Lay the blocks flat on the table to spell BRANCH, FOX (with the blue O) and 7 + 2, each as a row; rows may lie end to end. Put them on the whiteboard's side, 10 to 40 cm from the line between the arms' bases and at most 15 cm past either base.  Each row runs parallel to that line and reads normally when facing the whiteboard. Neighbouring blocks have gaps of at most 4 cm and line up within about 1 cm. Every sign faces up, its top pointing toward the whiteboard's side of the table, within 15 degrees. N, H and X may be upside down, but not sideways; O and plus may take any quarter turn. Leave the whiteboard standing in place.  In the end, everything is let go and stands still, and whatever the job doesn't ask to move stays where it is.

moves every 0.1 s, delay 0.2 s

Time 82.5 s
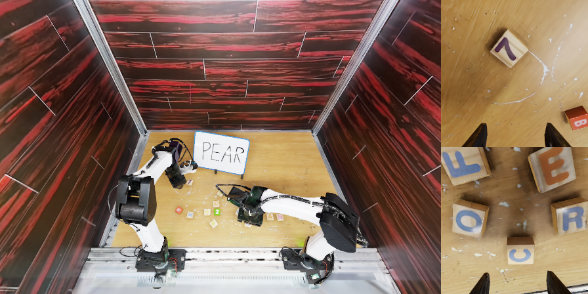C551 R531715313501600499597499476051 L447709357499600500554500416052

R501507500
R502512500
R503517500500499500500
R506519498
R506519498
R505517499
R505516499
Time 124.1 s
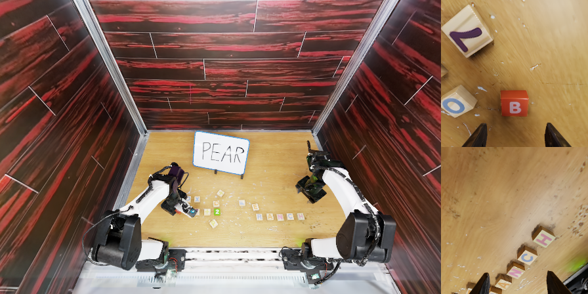C551 R595699335499600499554499416052 L449714329499600501447500415052

hold
hold
hold
L499508499
L500513500
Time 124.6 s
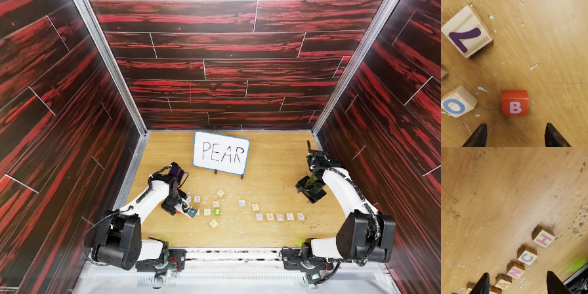C551 R595699335499600499554499416052 L449714329499600501447500415052

L500517500
L500516502
L501514503
L501512504
L501511503
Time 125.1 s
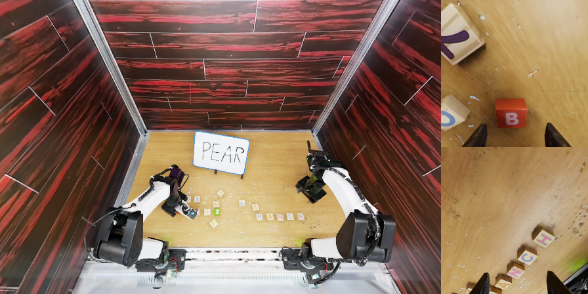C551 R595699335499600499554499416052 L449718328499600500447499415052

L501512503
L500511502
L500508502
L500505501
L500503501
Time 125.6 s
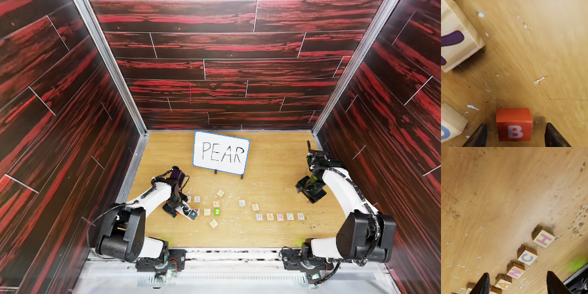C551 R595699335499600499554499416052 L449722329499600500447499416052

L500503500
L500503499
L500503499
L500503499
L500502499
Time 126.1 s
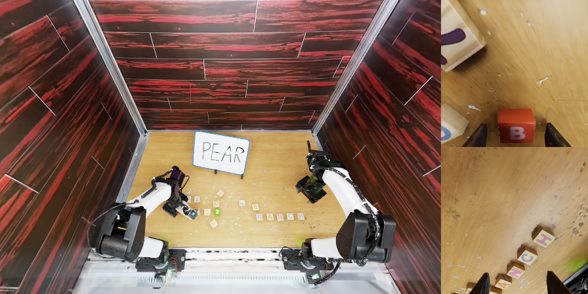C551 R595699335499600499554499416052 L449722329499600501446500416052

hold
hold
hold
L500500500500500499460
L500500500500500499460
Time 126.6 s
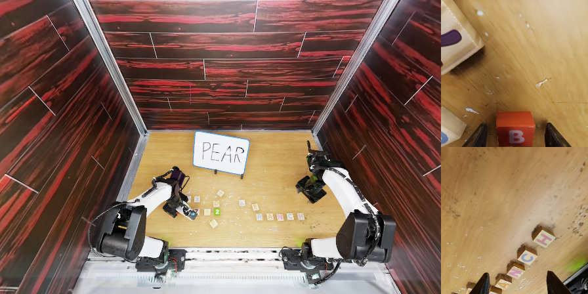C551 R595699335499600499554499416052 L449723329499600500446499416052

L500500500500500500467
L501500500500501500471
L501500500500501500471
L501500500500501500471
L501485500500496500490
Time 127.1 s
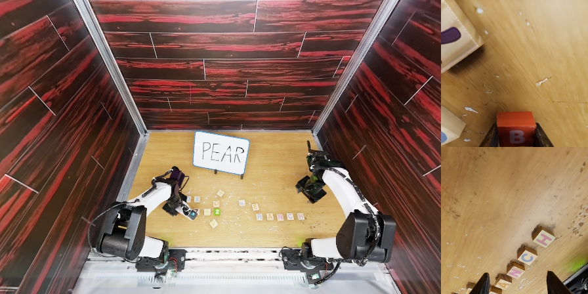C551 R595699335499600499554499416052 L449723329499600500447500415030

L501471500500492500490
L506466500500484500490
L512467501501477499490
L523476497500472499490
L531481493499469500490
L538484495500467500490
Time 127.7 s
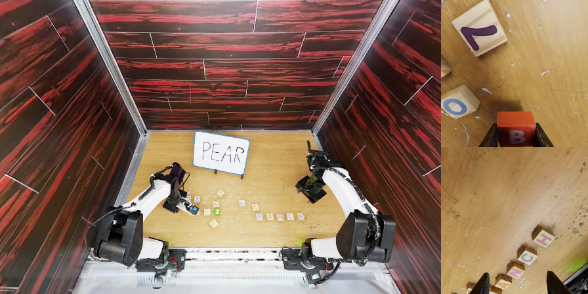C551 R595699335499600499554499416052 L452715329499600500460500408030

L540485497500465500490
L540489498500463500490
L540491498500463500490
L541491499501463499490
L541491500501463499490
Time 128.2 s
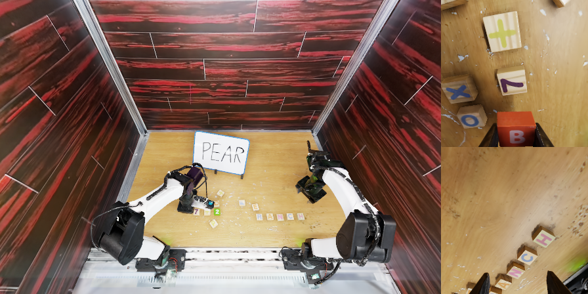C551 R595699335499600499554499416052 L466712327499600499488499401030

L542491501501463499490
L543492501501463499490
L543493500502463499490
L543493500502463499490
L543493500502464499490
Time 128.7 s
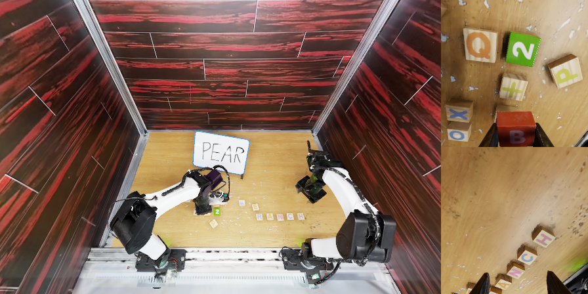C551 R595699335499600499554499416052 L482711325499600499526499403030

L544493501502464499490
L544494500502464500490
L543495500501464500490
L542496500501464500490
L541496499501465500490
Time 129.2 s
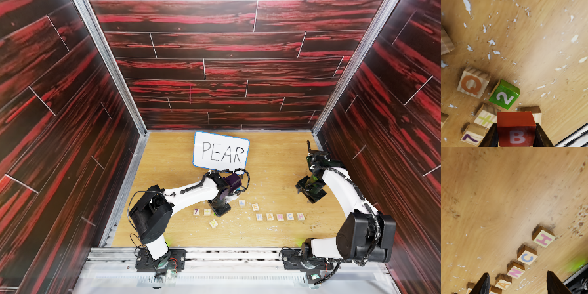C551 R595699335499600499554499416052 L501711323499600499562500422030

L542497499502465500490
L542497498502466500490
L542498498502465500490
L541499499502465501490
L540503499501466501490
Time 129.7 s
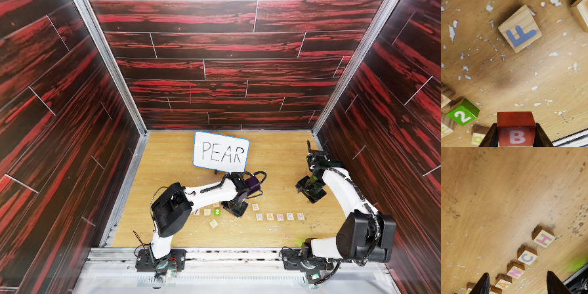C551 R595699335499600499554499416052 L518711322500600499587500450030

L536506499501468501490
L524506499501475501490
L516508499501474502490
L512509500502474501490
L510507501502478501490
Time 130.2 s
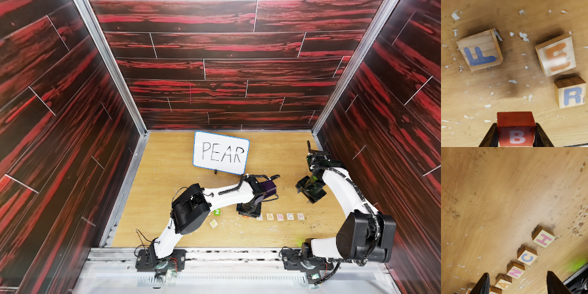C551 R595699335499600499554499416052 L531715320500600498598499479030

L508509502503485500490
L508508503503491499490
L507509504503495499490
L505511502503497500490
L502514501502498501490
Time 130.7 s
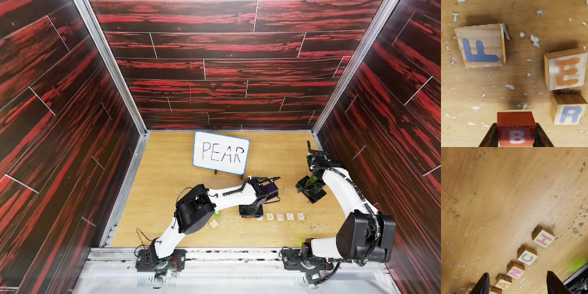C551 R595699335499600499554499416052 L533718320500600498600499499030

L501514501
L501513501
L501510502
L501507501
L501505501
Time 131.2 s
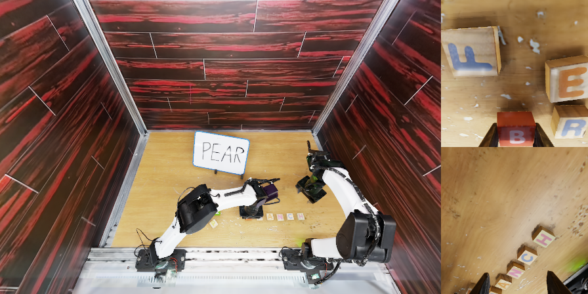C551 R595699335499600499554499416052 L534721320500600498600500499030

L501505501
L500505501
L500505501
L499504501
L499502501
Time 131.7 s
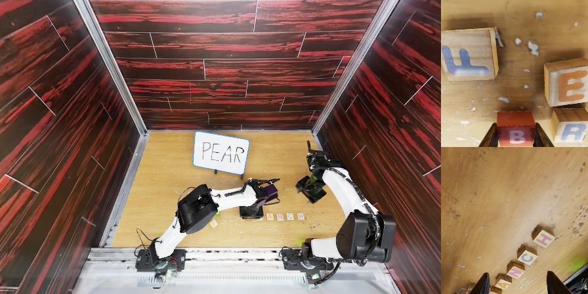C551 R595699335499600499554499416052 L534722320501600498600499500030

L499501502
L499501502
L499501502
hold
hold
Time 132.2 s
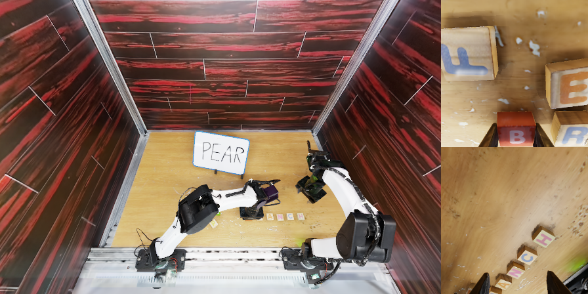C551 R595699335499600499554499416052 L534723320500600499600500500030

hold
L499501501500500501514
L499501501500500501512
L499501501500500501511
L501497500
L501496500
L501496500
L501481500
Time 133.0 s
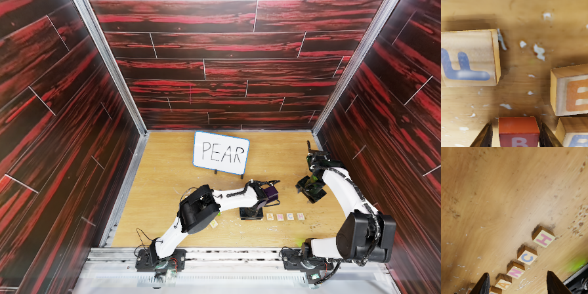C551 R595699335499600499554499416052 L534724320499600499600501500041

L501467500
L499464507500499498511
L495467513500499498511
L488475520500499499506
L486478527
L488480528
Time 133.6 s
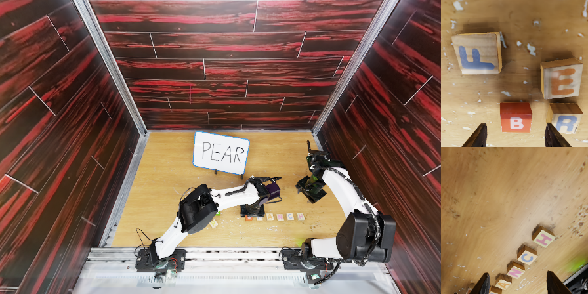C551 R595699335499600499554499416052 L533718322497600499600503501052

L493482520501502497500
L496486515501502497500
L497490512501502497500
L497492512501502497500
L497493512501502497500
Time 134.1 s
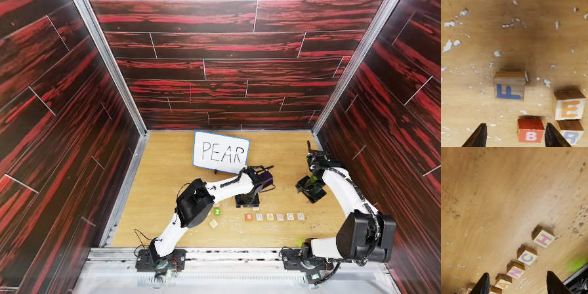C551 R595699335499600499554499416052 L529716331497600498600503504052

L498494512501501497500
L499495511501501497500
L500496511501502497500
L500496511501502497500
L502496509501502497500
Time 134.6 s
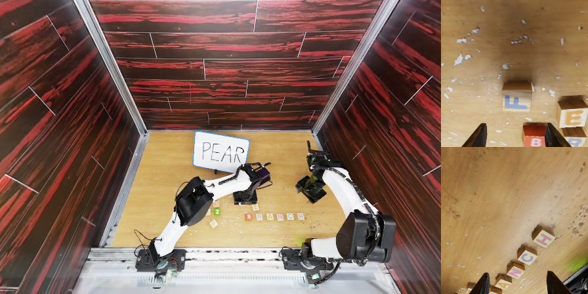C551 R595699335499600499554499416052 L527716334497600498600503504052

L503496506501501497500
L505496504501501497500
L505496504501501497500
L505496504501501497500
L505496504501501497500
L505497503
L503498502
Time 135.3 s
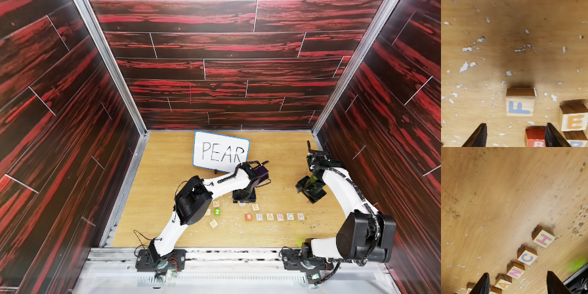C551 R595699335499600499554499416052 L526715336497600499600503503052

L502498501
L501498501
hold
L501498499
hold
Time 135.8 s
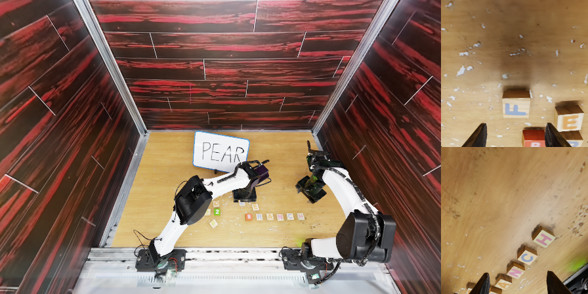C551 R595699335499600499554499416052 L527715337499600500600501503052

hold
L500506499
L500511499
L500515499
L497518498
L496518497
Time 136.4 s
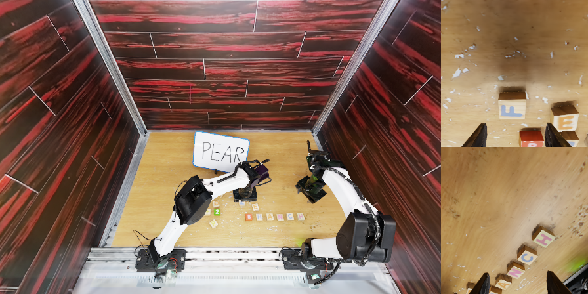C551 R595699335499600499554499416052 L528716338501600500600499503052

L496519497
L495520496
L495521496498500503500
L494520496498500503500
L495518496498500503500
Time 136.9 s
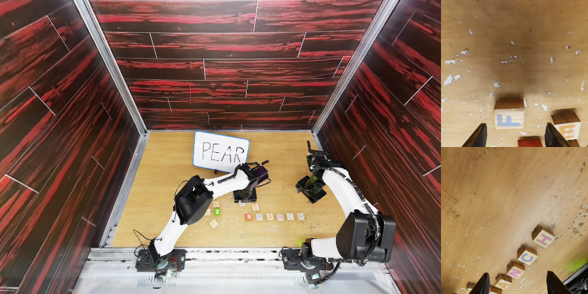C551 R595699335499600499554499416052 L529719338502600501600498502052

L494516496498500503500
L494514496498500503500
L493514495498500504500
L492513495498500504500
L492513495498500504500
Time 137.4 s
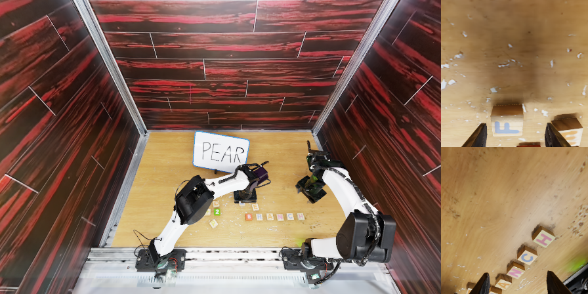C551 R595699335499600499554499416052 L529720338503600501600497502052

L493511496498500504500
L496507498
L498502499
hold
hold
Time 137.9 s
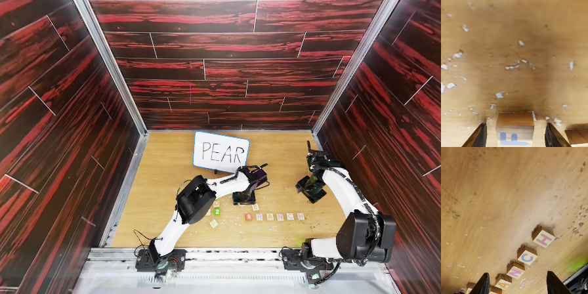C551 R595699335499600499554499416052 L527723337500600499600500502052

hold
L499499500500500500460
L499499500500500500460
L499499500500500500467
L500499500500500500473
L500499500500500500473
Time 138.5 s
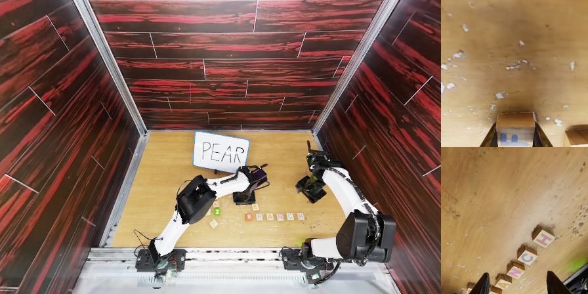C551 R595699335499600499554499416052 L527723337500600499600500502028

L500499500500500500473
L500480500500504500490
L500461500500508500490
L496454501500516500490
L494453502501521498490
L478461502501524498490
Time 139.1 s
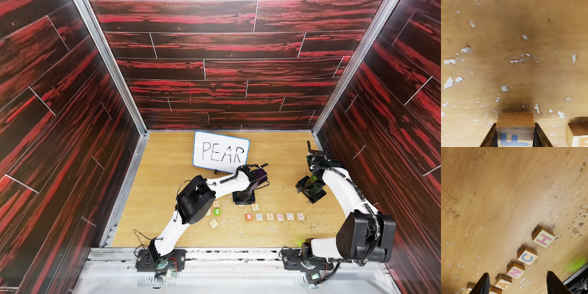C551 R595699335499600499554499416052 L527720337498600498600502498028

L466466503501525498490
L469474503502520498490
L467482504502521498490
L466489504502523497490
L472493504502520497490
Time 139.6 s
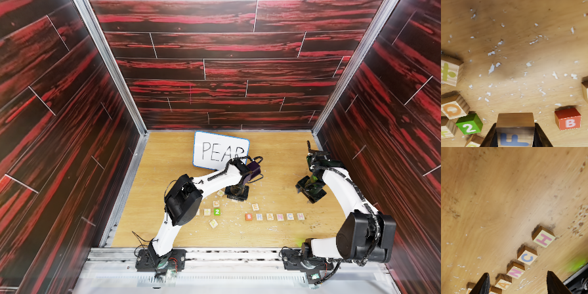C551 R595699335499600499554499416052 L517710337497600498596502474028

L472492508503521495490
L473491510504523494490
L477491508504520494490
L475491509504521495490
L473492510504523494490
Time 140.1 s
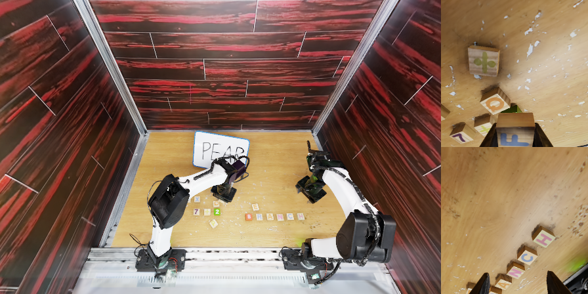C551 R595699335499600499554499416052 L499710337495600495587502450029

L477494508504520495490
L473494509504521495490
L472494510504524495490
L477495508504521495490
L473495509504522495490
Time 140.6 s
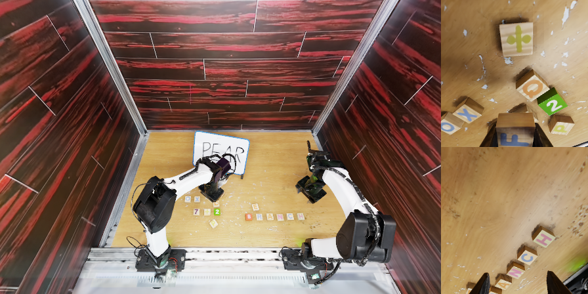C551 R595699335499600499554499416052 L488710338496600496575500434029

L472496509504524495490
L477495508504521496490
L473495509504522496490
L471496509504524496490
L476497508504521496490
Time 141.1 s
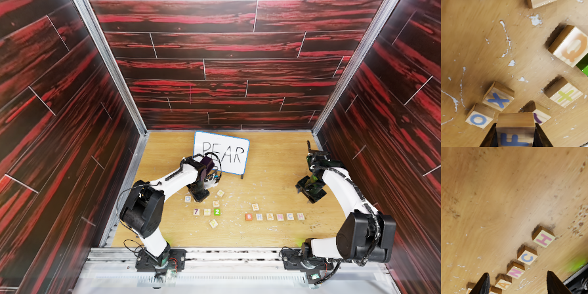C551 R595699335499600499554499416052 L472711339496600496556499417029

L472497509504522496490
L471498509505525496490
L476497508504522496490
L473499509504523496490
L473501510504524496490
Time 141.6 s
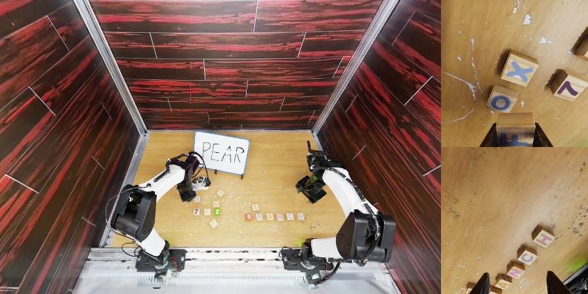C551 R595699335499600499554499416052 L459712340496600495538497408029

L475503508504522496490
L480505508505523496490
L487507509505524496490
L492506509505522497490
L497507510505515497490
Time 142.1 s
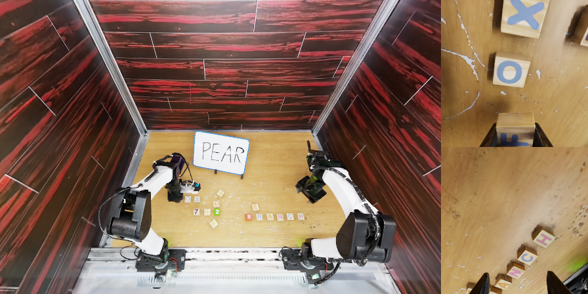C551 R595699335499600499554499416052 L447715340497600495516495401029

L502508509505510497490
L503510508504505497490
L503509508503503498490
L503509508503501498490
L503510507503501498490
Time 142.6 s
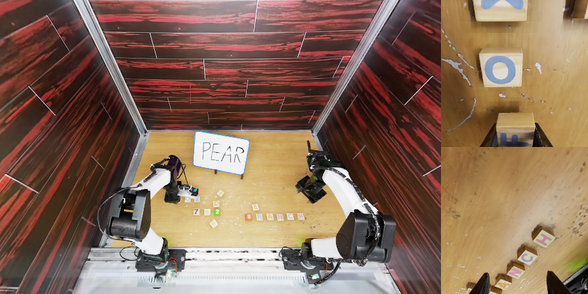C551 R595699335499600499554499416052 L445719341497600497501497400029

L503510506502501498490
L503508506502500498490
L503504507502500498490
L503502506503500498490
L503501506502500498490
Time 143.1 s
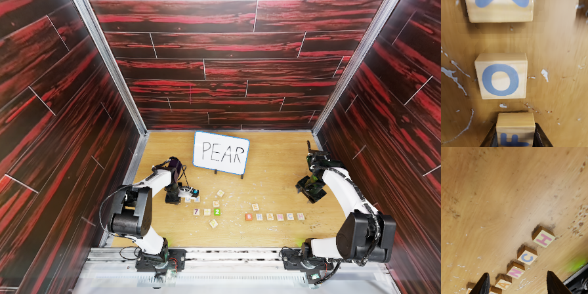C551 R595699335499600499554499416052 L445722341497600498500498400029

L503501505
L503500505
L503500504
L503500504
L503500503
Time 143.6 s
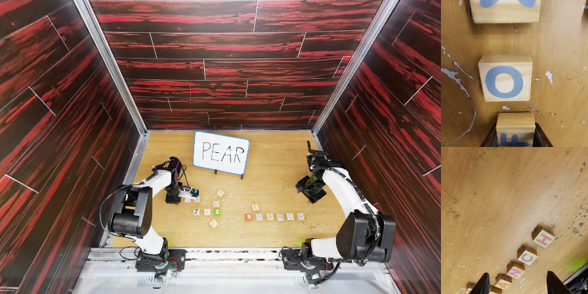C551 R595699335499600499554499416052 L445723342498600499500499400029

L502499502
L502499501
L501498501
L501498501
L500498501
